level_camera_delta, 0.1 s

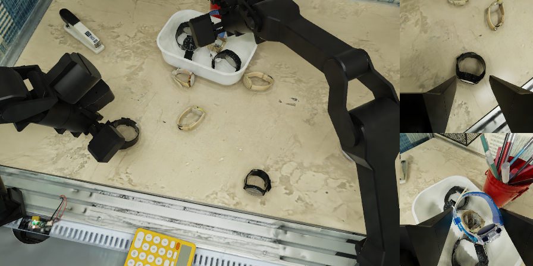R 45 586 607, -34 68 65, 89 1 45, 64. L -199 616 339, 32 90 30, 68 1 -74, 50. Camera 710, 0 89 46, 100 0 0

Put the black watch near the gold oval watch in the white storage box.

R498501506501499501460 L500500500500500500501
